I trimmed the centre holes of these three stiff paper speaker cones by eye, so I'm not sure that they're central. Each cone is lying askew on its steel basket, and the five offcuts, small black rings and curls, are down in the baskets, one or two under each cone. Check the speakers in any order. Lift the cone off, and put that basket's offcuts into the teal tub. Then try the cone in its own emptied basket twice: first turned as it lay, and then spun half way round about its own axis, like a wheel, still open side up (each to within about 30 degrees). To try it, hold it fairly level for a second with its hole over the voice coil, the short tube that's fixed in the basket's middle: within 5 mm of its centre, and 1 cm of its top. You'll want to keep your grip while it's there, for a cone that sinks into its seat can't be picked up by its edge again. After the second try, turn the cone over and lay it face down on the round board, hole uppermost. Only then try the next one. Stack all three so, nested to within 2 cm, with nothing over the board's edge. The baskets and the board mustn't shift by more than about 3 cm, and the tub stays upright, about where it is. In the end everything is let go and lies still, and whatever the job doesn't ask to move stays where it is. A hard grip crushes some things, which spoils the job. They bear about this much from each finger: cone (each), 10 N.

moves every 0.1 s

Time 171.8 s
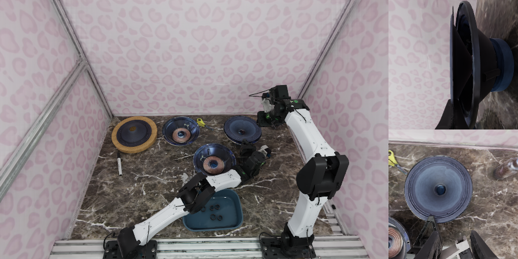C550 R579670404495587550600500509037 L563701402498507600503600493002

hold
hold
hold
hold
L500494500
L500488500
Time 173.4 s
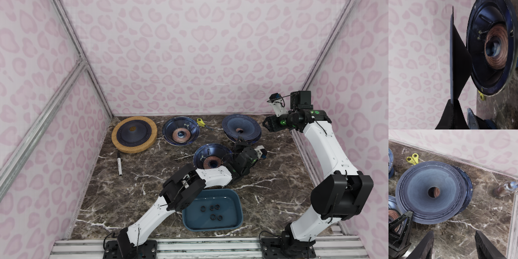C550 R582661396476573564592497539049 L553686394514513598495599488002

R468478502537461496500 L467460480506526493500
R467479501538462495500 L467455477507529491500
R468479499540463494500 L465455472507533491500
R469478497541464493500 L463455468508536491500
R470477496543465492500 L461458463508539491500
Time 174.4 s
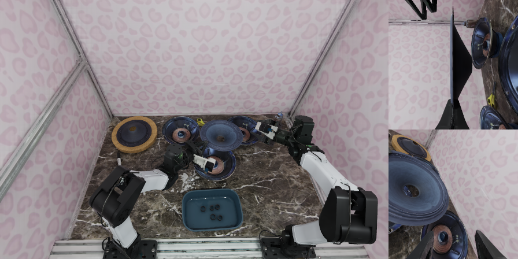C550 R562659388428525565536433565049 L510673377577506564499600493002

R470484484545469490500 L462479440507547497500
R471488483544470490500 L461483436506548498500
R472497483542471490500 L459485434506548499500
R472504482541471490500 L456487433505549500500
R472509481541471491500 L472492443503538500500
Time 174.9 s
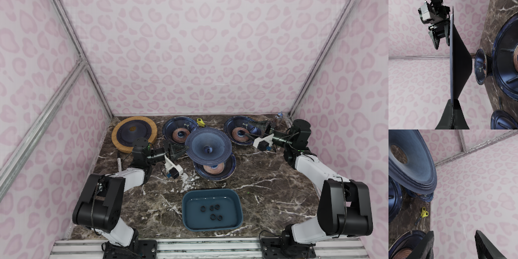C550 R553655382411506546509405531049 L490667365597500525500600499002

R473513480541471492500 L489494456502527500500
R469527475531475495500 L502494468501518500500
R465539470521478497500 L502495478501511500500
R464532467511482499500 L501495484501507500500
R466518468507485500500 L501495487501505500500
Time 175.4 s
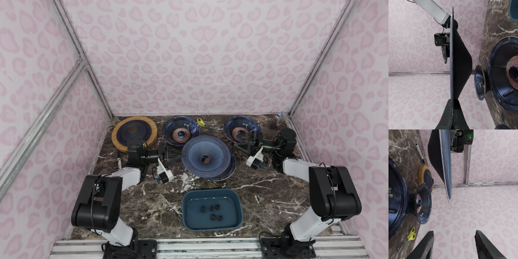C550 R541665372402501521500400503049 L489667357600500508500600500002

R479506480505490500500 L501496490501503500500
R489503490503494500500 L501499494
R497502497 L501503497
R499503499 L500504499
R499503499 L500504500
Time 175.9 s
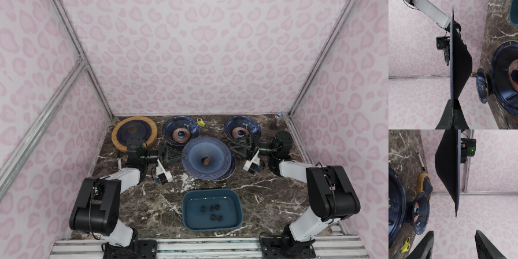C550 R537666368401500515500400499049 L489665355600500505500600502002

R499503500 L500503500
R499503500 L500502500
R499504501
R499503501
R500503502
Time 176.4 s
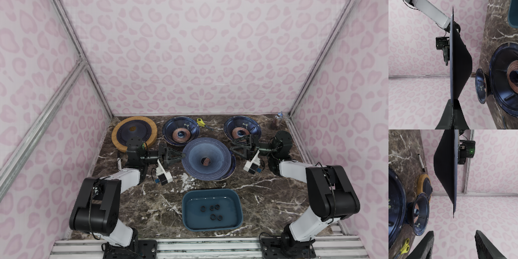C550 R537666368401500514500400499049 L489666355600500505500600501002

R500503502
R500501501
hold
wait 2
R496499496500497500500
R491499490500493500500
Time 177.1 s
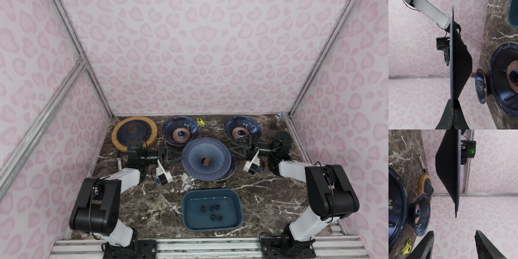C550 R536667367401500513500400500049 L489666355600500505500600501002

R488499487500491500500
R487499486500491499500
R491500491500493499500
R491500494500496500500
R491499496
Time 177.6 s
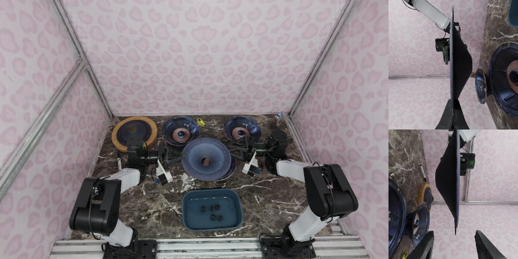C550 R532666364400500504500400499049 L489666355600500505500600501002

R491500497
R491500500
R492501502
R491501502
R493500503
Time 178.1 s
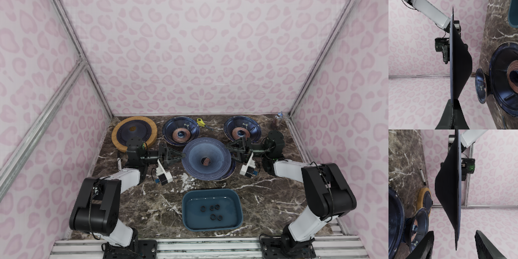C550 R529666362400500500500400499049 L489666355600500505500600501002

R496499504
R498499505
R499499505
R499499505
R499499504
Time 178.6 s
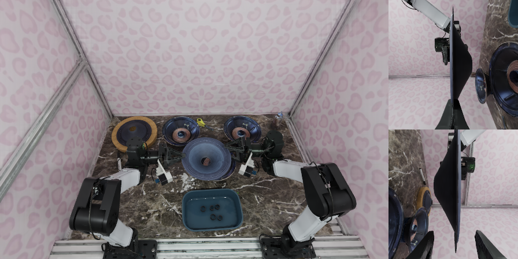C550 R528666362400500502500400499049 L489666355600500505500600501002

R499500502
hold
hold
hold
hold
